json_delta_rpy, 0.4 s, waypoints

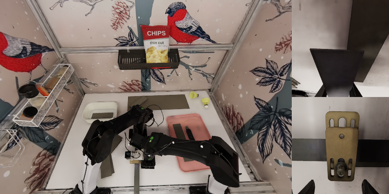R 153 19 67, 1 16 -99, 100 0 1, 61. L 249 69 62, -27 10 -96, 2 -99 -10, 27. Camera -62 18 811, 68 -1 -73, -2 -100 -1

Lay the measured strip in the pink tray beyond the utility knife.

{"right": {"position": {"x": 60.5, "y": -31.4, "z": 3.4}, "rotation": {"roll": 1.1, "pitch": -0.5, "yaw": -27.4}, "grip": 0.74}, "left": {"position": {"x": 7.3, "y": 96.1, "z": 16.0}, "rotation": {"roll": -0.1, "pitch": 0.0, "yaw": -0.2}, "grip": 0.15}}
